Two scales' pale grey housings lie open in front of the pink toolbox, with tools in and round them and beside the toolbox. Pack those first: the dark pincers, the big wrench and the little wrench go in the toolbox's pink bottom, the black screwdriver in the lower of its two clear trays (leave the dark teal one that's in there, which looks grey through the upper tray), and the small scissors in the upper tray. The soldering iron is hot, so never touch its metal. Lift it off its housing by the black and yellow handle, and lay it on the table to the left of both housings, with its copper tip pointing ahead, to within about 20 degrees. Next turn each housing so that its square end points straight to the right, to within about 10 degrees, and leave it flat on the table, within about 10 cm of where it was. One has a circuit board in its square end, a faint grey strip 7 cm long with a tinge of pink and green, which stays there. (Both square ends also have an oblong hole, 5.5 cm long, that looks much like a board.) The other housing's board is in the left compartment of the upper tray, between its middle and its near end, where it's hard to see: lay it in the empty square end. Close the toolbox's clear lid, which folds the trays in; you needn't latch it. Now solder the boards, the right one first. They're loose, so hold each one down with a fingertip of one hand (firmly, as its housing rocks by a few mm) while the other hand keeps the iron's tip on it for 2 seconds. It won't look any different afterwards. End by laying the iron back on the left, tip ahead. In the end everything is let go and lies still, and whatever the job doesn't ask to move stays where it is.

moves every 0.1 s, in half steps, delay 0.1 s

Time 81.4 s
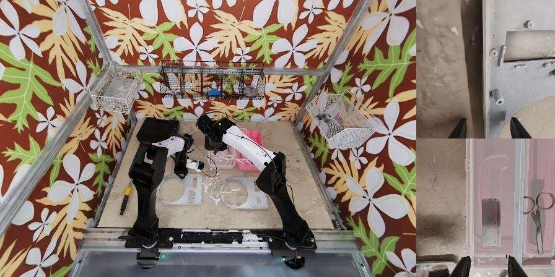C551 R514677383503593538600499495033 L469714363498598482498482402043

hold
hold
R504512508 L497482501
R505524516 L499464504
R508538528499498502500 L487432502506492500500
R506544538501496503500 L476404503513484500500
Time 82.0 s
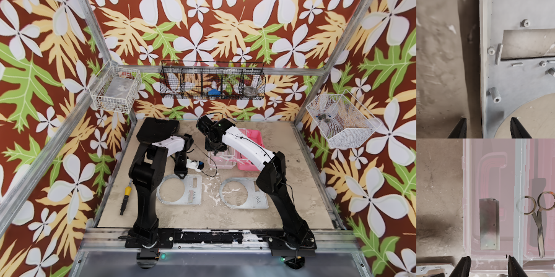C551 R515680384504593537600498495033 L469713362498598481499481402043

R501542536501494504500 L442412485529462501500
R492534529503494505500 L409432470543440504500
R487526521502494507500 L384466455549426504500
R486520516502494507500 L382486467556420502500
R487514513503496505500 L387492484562420497500
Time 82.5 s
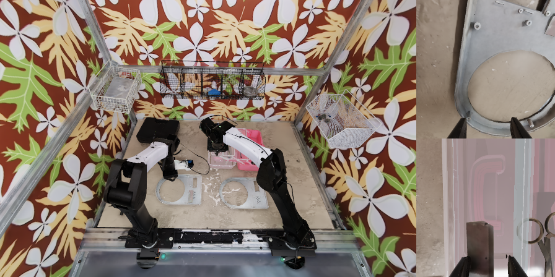C551 R517688389505593537600497495033 L455702353501600496528496404043

R489516507 L387490492566420492500
R492514506 L387486496566422486500
R492514506 L387484496567424482500
R492514506 L391484493565428475500
R492514506 L394484490564434471500
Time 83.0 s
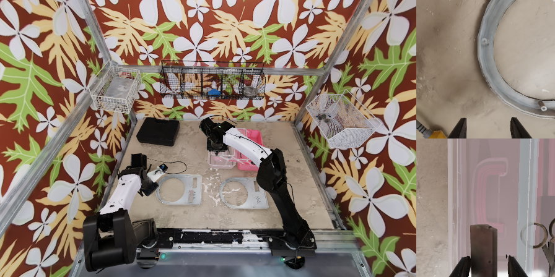C551 R517688390504593537600497495033 L431703341500596529576519438043

R492514506 L396480489566440467500
R492514504 L401478488566448465500
R491512501 L408476491566460465500
R493512502 L413474494566468467500
R494512500 L437474505554484478500
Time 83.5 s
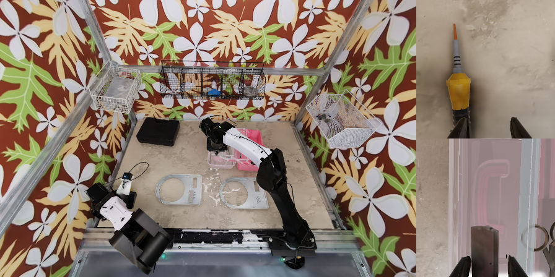C551 R516688391503592538600498496033 L409704332499581558600507493043

R494512500 L456472511544496489500
R494512500 L472464520534506507500
R494512498 L475464519525508515500
R494512498 L478470516516506516500
R496512499 L479474514512504515500
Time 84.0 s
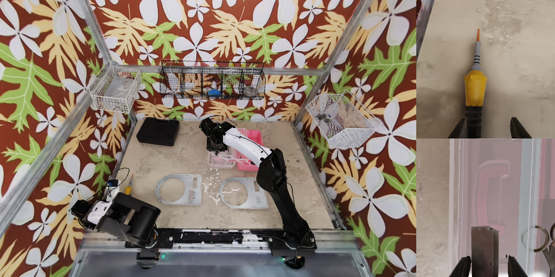C551 R516688391503592538600498496033 L404704331505570572600492501043

R496512499 L477478511510504514500
R496510499 L478478510510504516500
R496512499 L480482508506502513500
R497512497 L488490504504502508500
R497512497 L495494503
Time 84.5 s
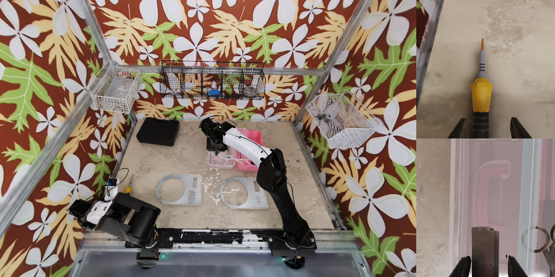C551 R516688391503592539600498496033 L402701332503567574600497499043

R497512497 L497496501
R497512497
R497510497
R497512497
R497512497497498501467
R497512497497498501467
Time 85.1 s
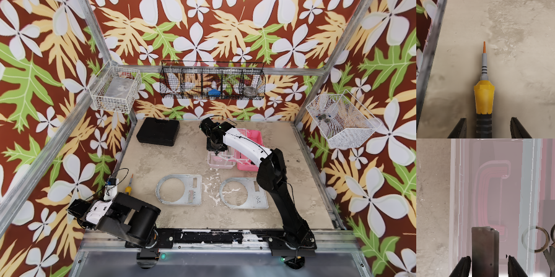C551 R515688391502592539600499496028 L402701332502566575600498498043

R502512494494500498478
R502510494494500498478
R502510494494500498478
R503492492496500499490
R503474491
R504440487499498502490
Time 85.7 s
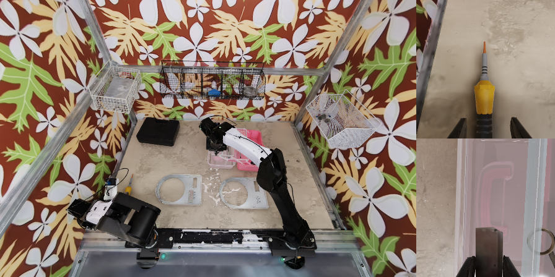C551 R515688391502592539600500496024 L401701332502566575600499498043

R503408484503498503490
R503408484505498504490
R505418491507500504490
R509446490
R509458490
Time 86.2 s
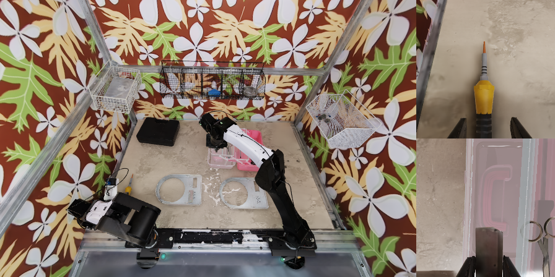C551 R515682390500593538600501497023 L402701332502566575600498498043

R506454494506500502490
R506452494508500503490
R533422465506500502490
R557392435504502499490
R587390402
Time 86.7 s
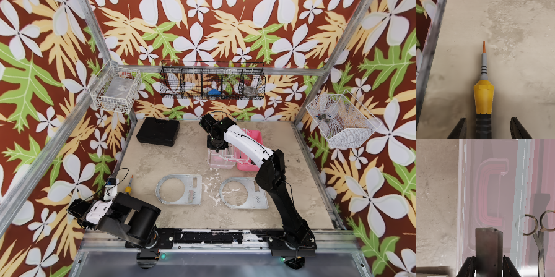C551 R517683387503594534600498497023 L402701332502566575600498498043

R598388387509500505490
R605428381512500508490
R592462394515500511490
R583504403515500511490
R573526414515500511490
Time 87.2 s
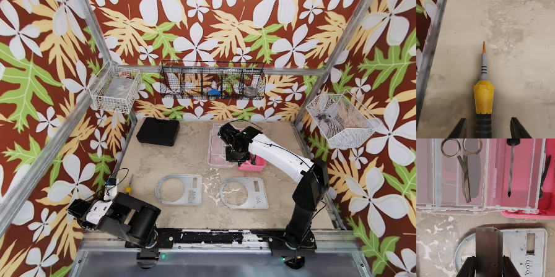C551 R540676362507595531600494497023 L402701332502566575600498498043

R564542422517500512490
R557548428518500515490
R554556433518500515490
R552560437518500515490
R546558444518500515490
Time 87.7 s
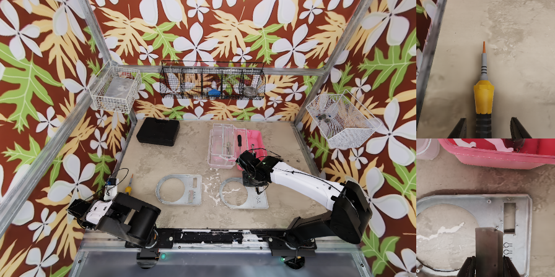C551 R558693342508595530600493498023 L402701332502566575600498498043

R542556449518500515490
R523534470518500515490
R509516486516502514490
R492494506516502514490
R489486513515502511490
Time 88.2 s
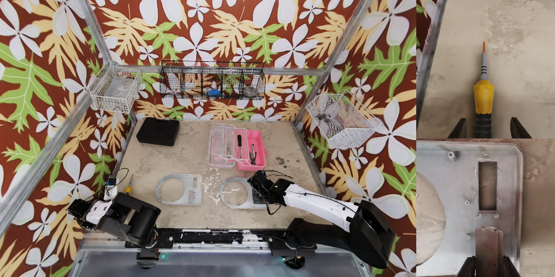C551 R567706330506595532600494499023 L402701332502566575600498498043

R489482513513502511490
R491480510512502508490
R493482508510502508490
R494482506510502508490
R496486507509502505490
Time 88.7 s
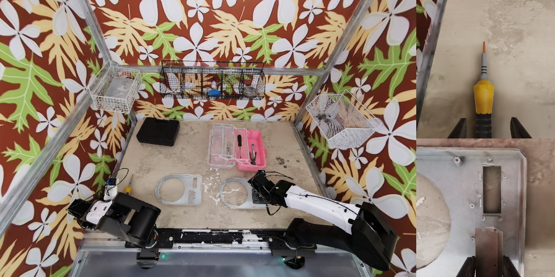C551 R566705331503594535600498499023 L402701332502566575600498498043

R499492504
R501496503
R503498503
R503498503
hold
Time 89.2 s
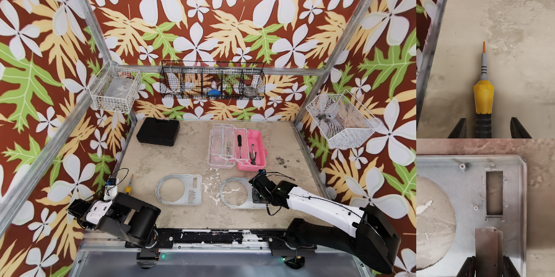C551 R566704331501593537600500498023 L402701332502566575600498498043

hold
hold
hold
hold
R499512496
R499522491498498499490
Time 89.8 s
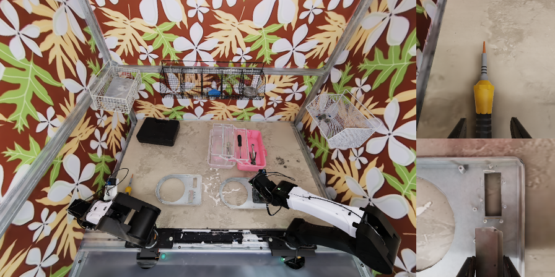C551 R566704331502592538600499498023 L402701332502566575600498498043

R497536489498496499490
R495544490
R495542496
R493536502
R491522508
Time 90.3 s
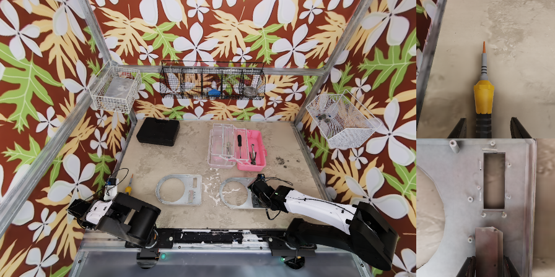C551 R567711329502593536600498500023 L402701332502566575600498498043

R491516508
R494508504
R497506501
R500504500
R500506500
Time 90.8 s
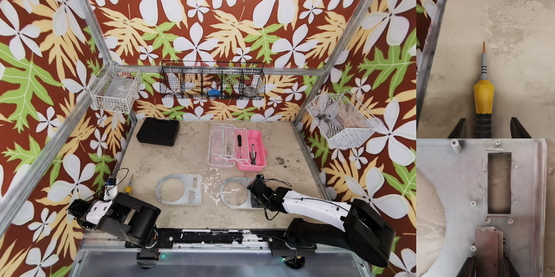C551 R566713330501593538600499500023 L402701332502566575600498499043

R501506498
R501506498
R501504496
R501504498
hold
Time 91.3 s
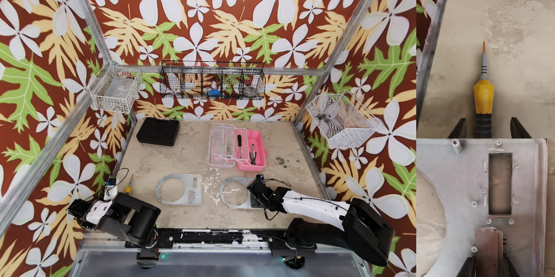C551 R565714330501593538600499500023 L402701332502566575600498499043

hold
hold
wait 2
R500500500499500502514
R500500500499500502514
R500500500499500502512
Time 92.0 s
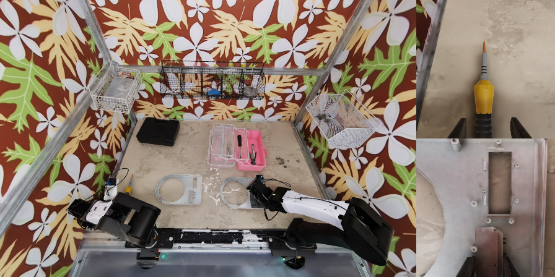C551 R566714330501593537600499500030 L402701332502566575600498499043

hold
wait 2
R498480493
R497462489
R465440505506498496500
R428424527510498489500
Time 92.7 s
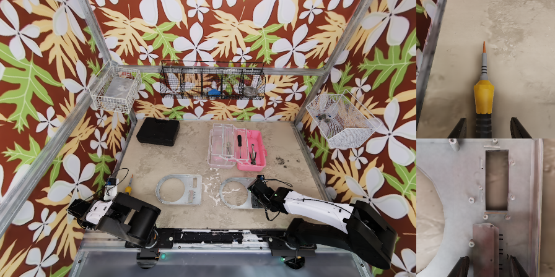C551 R566712329501593538600499500036 L402701332502566575600498499043

R391430556519500481500
R383444573523506476500
R385456580526508473500
R383452586530508472500
R381448587533506471500
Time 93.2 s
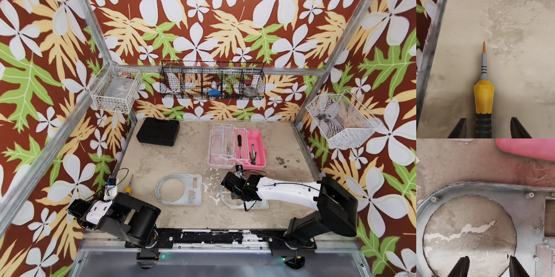C551 R540701340508589546599489504036 L402701332502566575600498499043

R383448586533506471500
R388450583530504468500
R393452582529504463500
R398460586528504461500
R405468589527504456500
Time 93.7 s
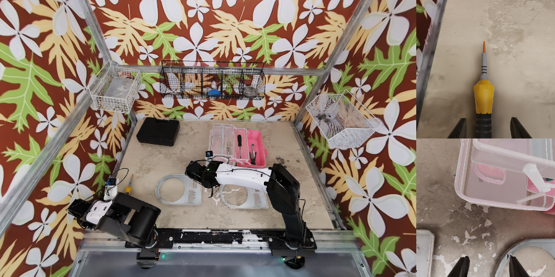C551 R509693358517578560598478500036 L402701332502566575600498499043

R455504591516506457500
R502534589508506456500
R544544565499504458500
R554538554497504465500
R539518528498502474500
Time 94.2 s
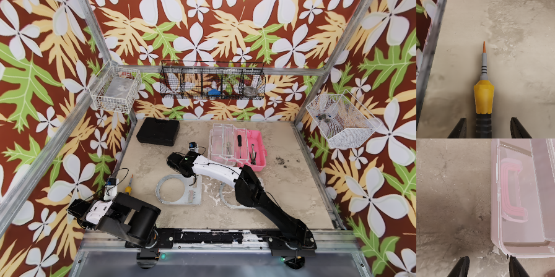C551 R498697375531570565593464494036 L402701332502566575600498499043

R517502512501498484500
R504498501502496488500
R504502499502496488500
R505502497502496488500
R503502497504496489500
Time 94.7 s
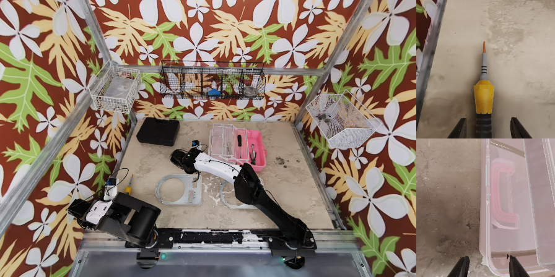C551 R502698379535569564591460494036 L402701332502566575600498499043

R503502497503498491500
R503504499501498492500
R503506499
R502504501
hold
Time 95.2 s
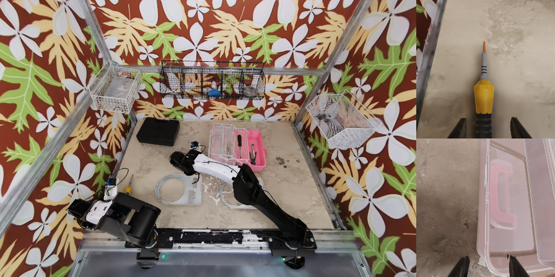C551 R502699378537567565589455495036 L402701332502566575600498499043

R499494502
R499496502
R499504510505500504489
R500514519507500504489
R505524529509500503493
